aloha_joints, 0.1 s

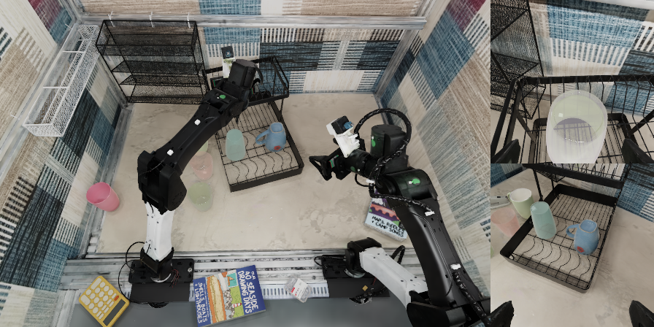R joints 12 49 61 -46 -22 -15, 252 -192 294, 68 51 -53, 61 -79 0, 93. L joints -35 117 120 -32 -40 -24, 524 70 313, 91 14 -39, 18 -98 6, 83. Camera -156 28 920, 51 0 -86, -2 -100 -2
[-0.606, 2.044, 2.086, -0.551, -0.695, -0.414, 0.89, 0.207, 0.858, 1.060, -0.795, -0.378, -0.263, 1.00]

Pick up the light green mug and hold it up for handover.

[-0.589, 1.955, 2.148, -0.844, -0.674, -0.619, 0.85, 0.207, 0.858, 1.060, -0.795, -0.378, -0.263, 1.00]
